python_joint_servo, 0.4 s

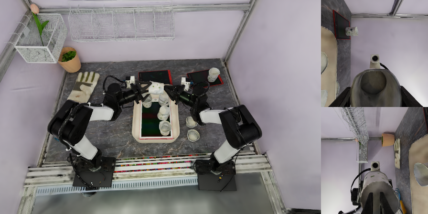R joints 25 94 35 58 -35 91, 348 -42 212, 51 86 -1, -2 0 -100, 12. L joints -24 92 34 57 36 -89, 346 44 211, 50 -87 -2, 3 -1 100, 61. Camera -171 -7 916, 50 -1 -87, 2 -100 2
right.servo_j([0.428, 1.632, 0.614, 1.013, -0.615, 1.587])
right.gripper.move(0.012)
left.servo_j([-0.416, 1.609, 0.593, 0.994, 0.623, -1.559])
left.gripper.move(0.061)

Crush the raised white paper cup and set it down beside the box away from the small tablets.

right.servo_j([0.491, 1.639, 0.620, 1.010, -0.559, 1.584])
left.servo_j([-0.473, 1.611, 0.597, 0.999, 0.564, -1.557])
left.gripper.move(0.058)
